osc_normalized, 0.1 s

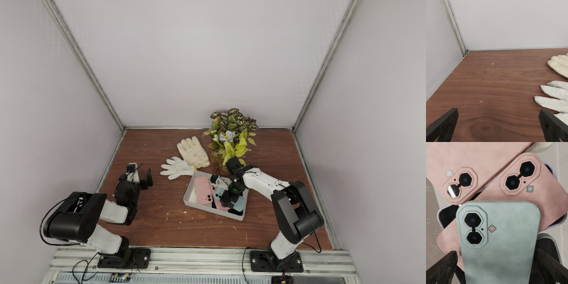R 257 -120 47, 2 30 -95, 90 -41 -11, 88. L 355 319 106, 97 14 -21, 12 -99 -10, 94. Camera -111 -77 880, 65 3 -76, 2 -100 -2

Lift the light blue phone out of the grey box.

[0.000, 0.000, 0.000, 0.000, 0.000, 0.000, -0.85, 0.000, 0.000, 0.000, 0.000, 0.000, 0.000, -1.00]
